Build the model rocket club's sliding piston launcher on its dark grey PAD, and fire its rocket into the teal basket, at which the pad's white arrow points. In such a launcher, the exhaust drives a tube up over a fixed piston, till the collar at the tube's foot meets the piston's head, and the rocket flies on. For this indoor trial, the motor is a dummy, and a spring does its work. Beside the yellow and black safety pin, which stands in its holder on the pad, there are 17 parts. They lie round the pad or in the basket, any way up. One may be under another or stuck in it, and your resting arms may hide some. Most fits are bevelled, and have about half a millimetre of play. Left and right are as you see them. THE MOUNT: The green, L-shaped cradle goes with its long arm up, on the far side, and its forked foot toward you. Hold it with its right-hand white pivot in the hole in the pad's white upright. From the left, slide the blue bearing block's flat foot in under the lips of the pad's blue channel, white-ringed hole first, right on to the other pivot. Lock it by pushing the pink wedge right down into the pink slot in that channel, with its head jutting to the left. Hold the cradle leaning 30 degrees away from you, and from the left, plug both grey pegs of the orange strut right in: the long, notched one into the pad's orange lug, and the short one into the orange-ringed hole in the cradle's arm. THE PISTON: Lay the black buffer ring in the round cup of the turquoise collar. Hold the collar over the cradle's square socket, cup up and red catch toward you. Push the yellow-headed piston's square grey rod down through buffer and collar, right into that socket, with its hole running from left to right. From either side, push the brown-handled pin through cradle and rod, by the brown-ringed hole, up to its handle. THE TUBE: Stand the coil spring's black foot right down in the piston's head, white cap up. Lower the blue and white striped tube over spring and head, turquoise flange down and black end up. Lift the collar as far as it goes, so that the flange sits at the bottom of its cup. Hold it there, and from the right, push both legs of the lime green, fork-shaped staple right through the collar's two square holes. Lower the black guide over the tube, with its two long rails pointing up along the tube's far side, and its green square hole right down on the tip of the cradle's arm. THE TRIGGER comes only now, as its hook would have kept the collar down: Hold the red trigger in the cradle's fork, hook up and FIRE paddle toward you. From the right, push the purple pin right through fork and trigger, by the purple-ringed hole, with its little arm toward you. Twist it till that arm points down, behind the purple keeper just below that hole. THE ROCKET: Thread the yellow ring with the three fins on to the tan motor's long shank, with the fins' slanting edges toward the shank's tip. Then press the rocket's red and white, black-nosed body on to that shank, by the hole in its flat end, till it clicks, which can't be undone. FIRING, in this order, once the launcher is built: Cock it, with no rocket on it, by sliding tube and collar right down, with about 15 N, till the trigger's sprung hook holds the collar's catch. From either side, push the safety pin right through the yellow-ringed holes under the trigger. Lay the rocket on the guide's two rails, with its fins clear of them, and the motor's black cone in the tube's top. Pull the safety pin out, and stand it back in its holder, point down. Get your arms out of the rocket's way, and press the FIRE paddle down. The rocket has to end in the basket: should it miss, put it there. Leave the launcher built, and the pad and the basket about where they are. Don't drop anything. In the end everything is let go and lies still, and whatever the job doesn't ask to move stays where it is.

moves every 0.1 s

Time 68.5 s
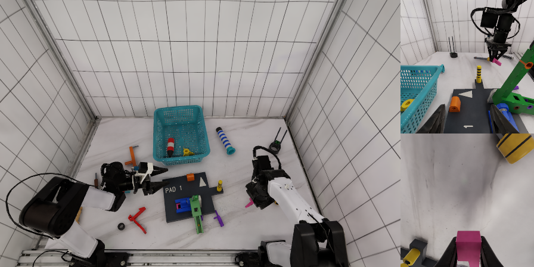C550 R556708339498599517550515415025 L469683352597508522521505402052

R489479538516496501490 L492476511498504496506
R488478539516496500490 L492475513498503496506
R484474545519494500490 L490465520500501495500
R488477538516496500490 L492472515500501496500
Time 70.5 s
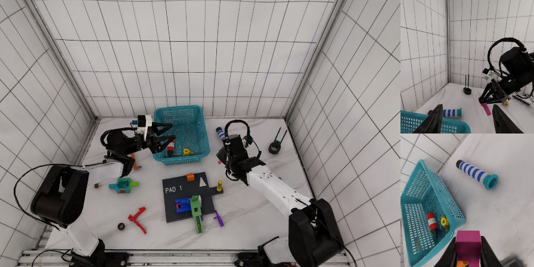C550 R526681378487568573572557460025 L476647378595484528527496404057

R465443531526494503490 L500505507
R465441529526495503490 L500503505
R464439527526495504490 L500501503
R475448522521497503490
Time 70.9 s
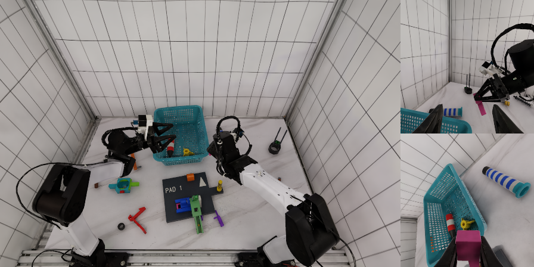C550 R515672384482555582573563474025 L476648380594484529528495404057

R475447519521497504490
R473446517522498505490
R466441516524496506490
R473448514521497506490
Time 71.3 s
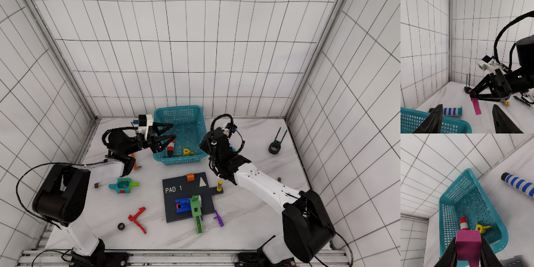C550 R507665386478544587573567485025 L476648380594484529529494404057

R475444512521498507490
R474441510522498507490
R469438508523497508490
R474444507520498507490
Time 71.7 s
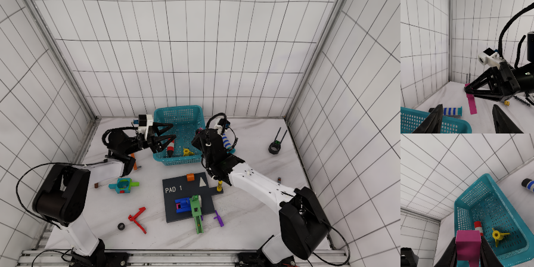C550 R499657387473532591571570496025 L476648380594484529529494404057

R480448505519499507490
R484451504517500507490
R484453503516499507490
R485454502515499507490
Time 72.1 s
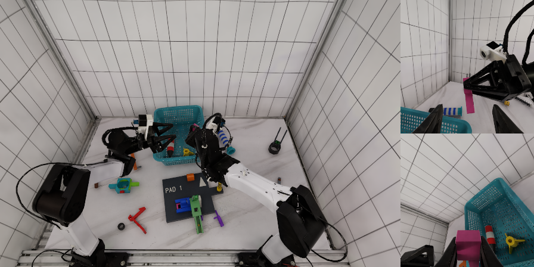C550 R494651387471523593569572503025 L476648380594484529529494404057

R487456502514499507490
R490460502513499507490
R491462502512499506490
R491464502512499506490
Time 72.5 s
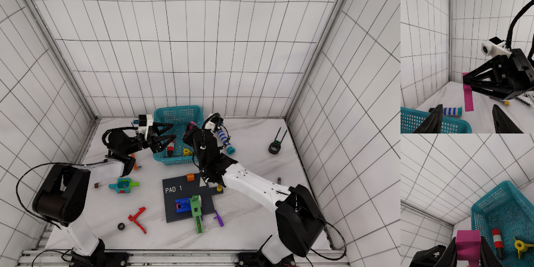C550 R491647386470518594567574507025 L476648380594484529529494404057

R490464502512499506490
R490464502511499506490
R493465502510499505490
R495467502510500505490
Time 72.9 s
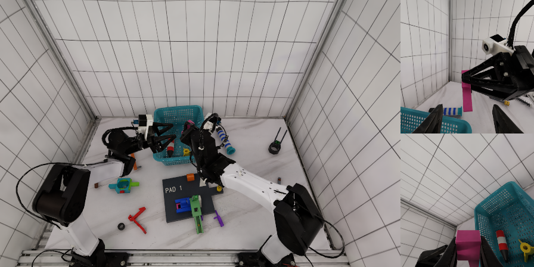C550 R489646386470515594566574509025 L476648380594484529529494404057

R497469502509500505490
R497471502509500505490
R497472502508499504490
R497473502508499504490
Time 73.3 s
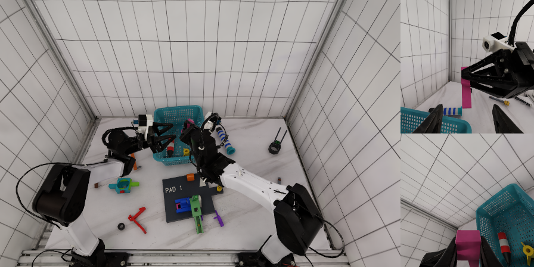C550 R489643386470512595565575511025 L476648380594484529528494404057

R497476501507499504490
R498483501505499503490
R498492500
R499498500
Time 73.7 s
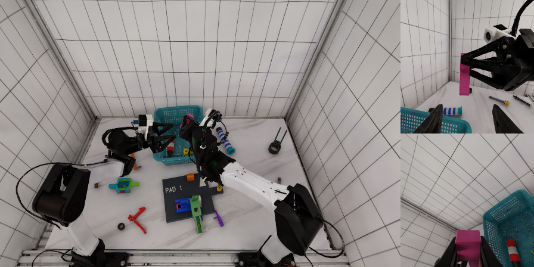C550 R489638387470506595563576515025 L476648380594484529528494404057

hold
R499502500
R499502500
R500502500
R500502500
hold
R500502500
R500502500
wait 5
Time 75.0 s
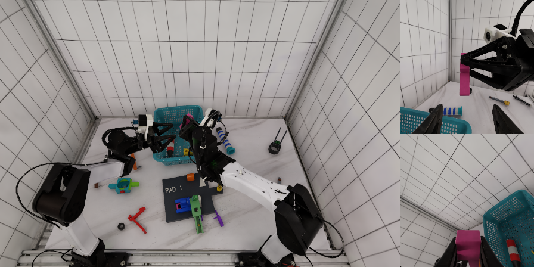C550 R489638387469506595563576516025 L476648380594484529528494404057

hold
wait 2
L507497504
L514495507
L518494510501500500500
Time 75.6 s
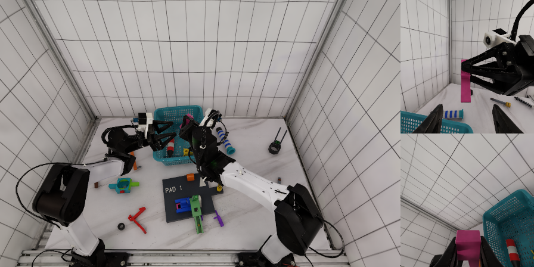C550 R489638387469506595563576515025 L477645381594483528528497404057

L516502509
L515509509497500501500
L513510508496499501500
L513508508496499500500
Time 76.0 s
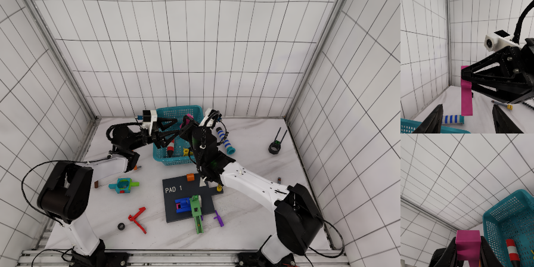C550 R489638387469506595563576515025 L480644382595482527527498404057

L514506507496499500500
L511506506497499501500
L511507507497499501500
L511507506497499501500
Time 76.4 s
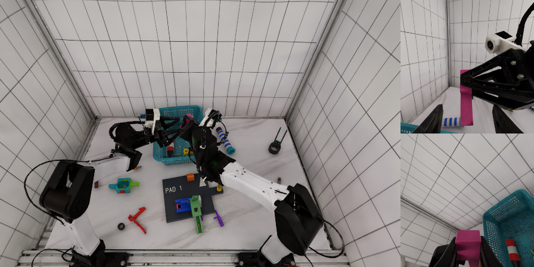C550 R489638387469506595563576515025 L483643383595482527527498404057

L511508506496499501500
L509509505496499501500
L506509505496499501500
L505509505497499501500
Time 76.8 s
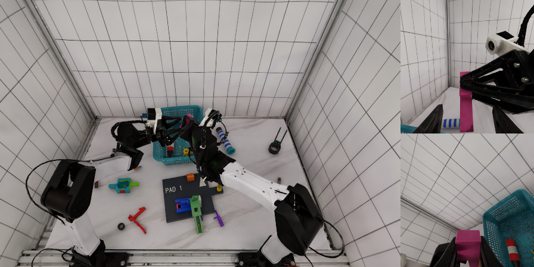C550 R489638387469506595563576515025 L484643383595482527527497404057

L505509504497499501500
L505509504497499501500
L504508503
L503505502
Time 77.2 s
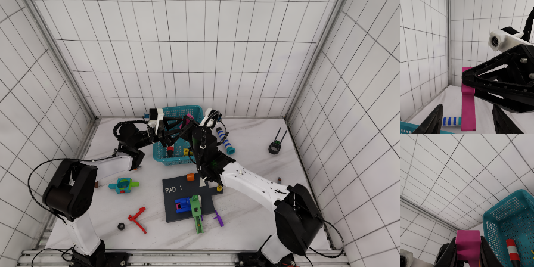C550 R489638387469506595563576515025 L485645384595484528528495404057

L501502501
hold
hold
hold
hold
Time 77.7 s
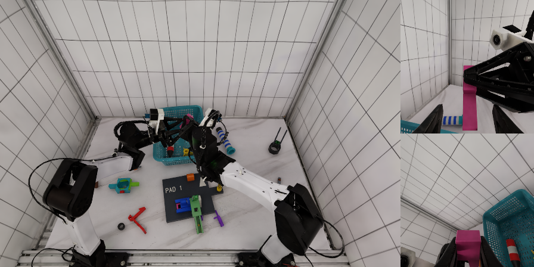C550 R489638387469506595563576515025 L485645385594484529528495404057

L500499499500500500460
L500499499500500500460
L500499499500500500468
L500499499500500500488
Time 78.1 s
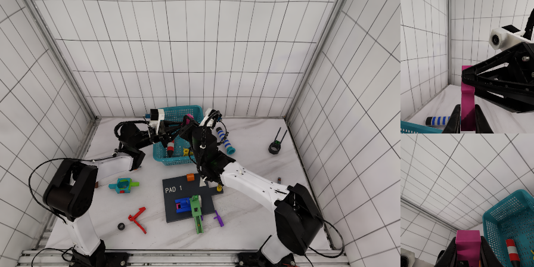C550 R489638387469506595563576515025 L486645384595484528528495404015

L499499500500500500493
L499499500500500500493
L499499500500500500493
hold
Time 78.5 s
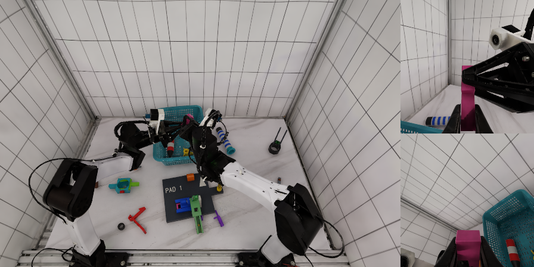C550 R489638387469506595563576515025 L486645384595484529528495404015

hold
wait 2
R500500500500500500524
R500500500500500500524
R504498486500500500518
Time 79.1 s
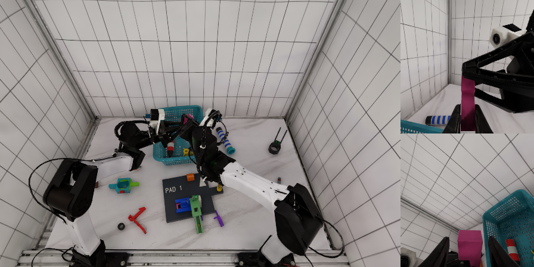C550 R489638387469506595563576515047 L486646385595485529528494404015

R508496473 L500498499
R509486465499498495500 L500497499
R509475465500496491500 L500497499
R507477478499494484500 L499497499
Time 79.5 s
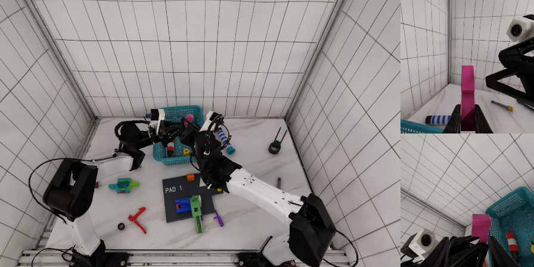C550 R490633378466507594564574518048 L486646385595485529528494404015

R502487489499491477500 L499497499
R496498496498488473500 L500497499
R495507498497486470500 L500497499
R496509499497485470505 L500497499
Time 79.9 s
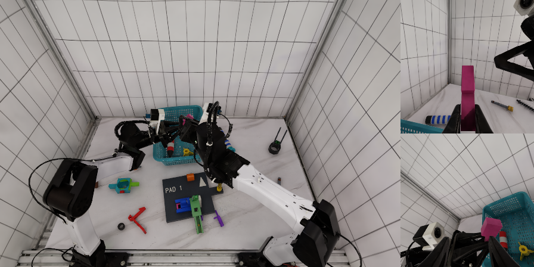C550 R488627376458514590575561526049 L486646385595485529528494404015

R496510498497484470505 L500497499
R495514497497482471500 L500497499
R495517496497481471500 L500498499
R496518494497480472500
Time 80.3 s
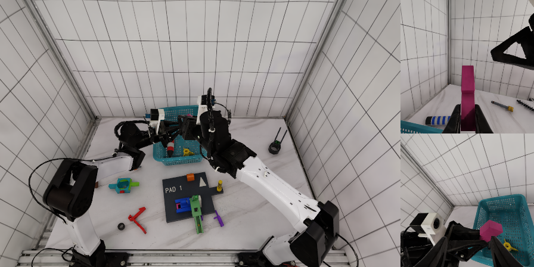C550 R487627376449525582582542538053 L486645384595484528528494404015

R497517492497478473500
R498515489497477474500
R499514487497476476500
R500514484497475477500
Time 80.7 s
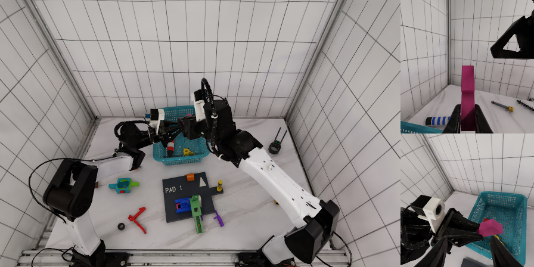C550 R487627374440537571580526554053 L486645384595484528528495404015

R501515481497474478500
R503514478497473480500
R504512475497471482500
R506510472498470484500
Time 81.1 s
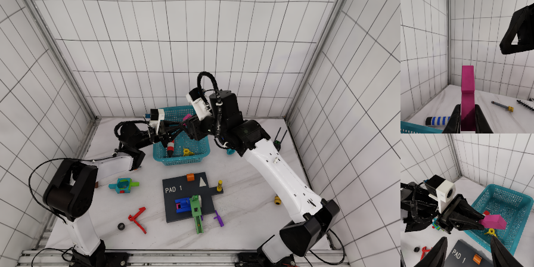C550 R488626370432547556568513572053 L486645384595484528528495404015

R507508469498469486500
R508505465498468489500
R508502462497468491500
R508501461497470495500 L497486494502500501490
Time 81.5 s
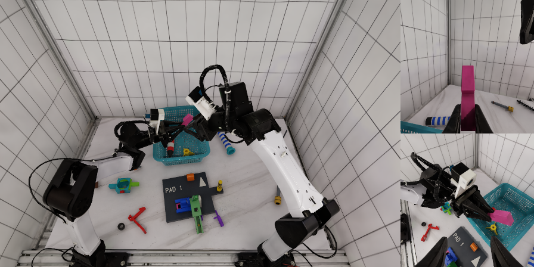C550 R491623363424553538548507588053 L486645384595484528528495404015

R507501462497472497500 L495473489505501502490
R508501463496474499500 L492461483507502504490
R508496464497476501500 L494467471503505506490
R509492464497476503500 L496482463497507508490
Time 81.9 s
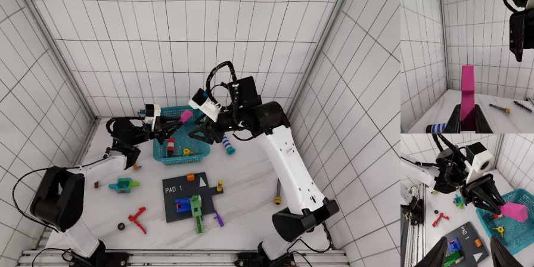C550 R493620356418553523530505595053 L485635379595484525525501403015

R508491464497478504500 L499501461492508510490
R505496472497483503500 L502520460486509511490
R502503479495489502500 L503535460482510512490
R501506487494493501500 L504539462481511512490
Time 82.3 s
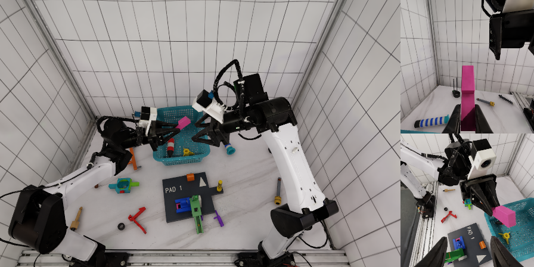C550 R495616349414549510514504599053 L484631365598492517517497401015

R501506492495495500500 L503529461484514511490
R501506494495497500500 L502519462488515510490
R501505495495497500500 L501513464490515508490
R501504496496498500500 L501511473493511506490
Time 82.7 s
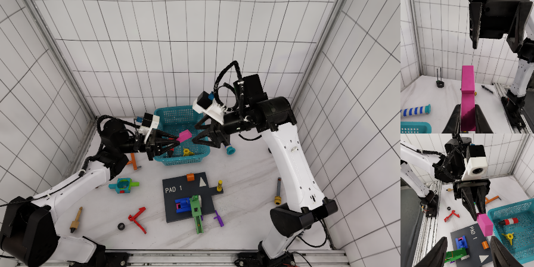C550 R496617348413550507512507599053 L484634355600501505505488401015

R501503497497499500500 L500504482496510504490
R500502498 L500498488499509503490
L500492490501509502490
L500491492502508502490
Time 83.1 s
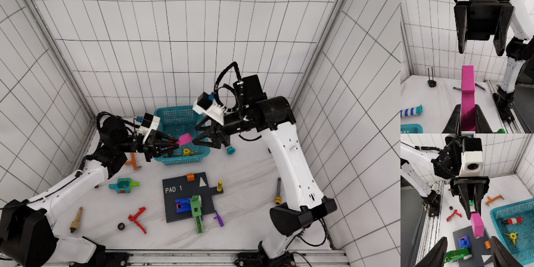C550 R496618347413550505511509599053 L484632351600502497497488401015

L500495493501507502490
L500498494500507502490
L500500496499507502490
R500498499 L500499497500506502490
